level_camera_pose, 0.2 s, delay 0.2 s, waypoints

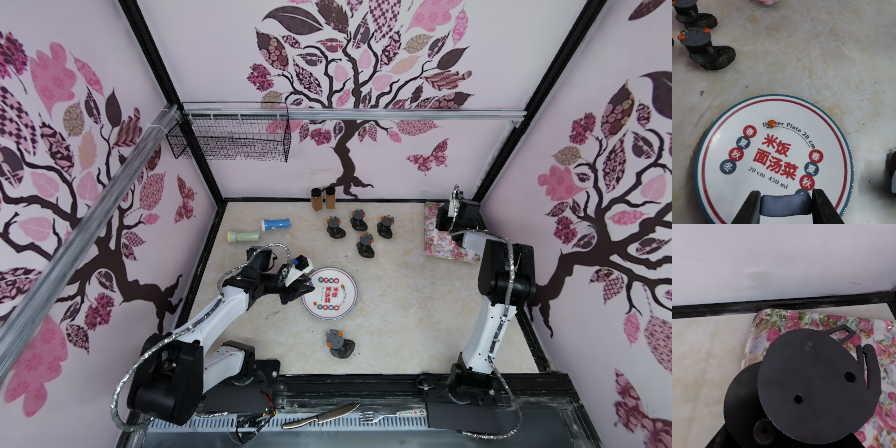R 437 802 693, 6 55 83, 100 1 -7, 55. L -78 768 385, 81 53 25, 33 -6 -94, 29. Camera 903, 1 78 63, 100 -1 0
R609701423506555583600501493055 L480692346581553525533494406029

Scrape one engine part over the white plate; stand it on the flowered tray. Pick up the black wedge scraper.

R634708440529556577594499465014 L481692346581553525533494406000
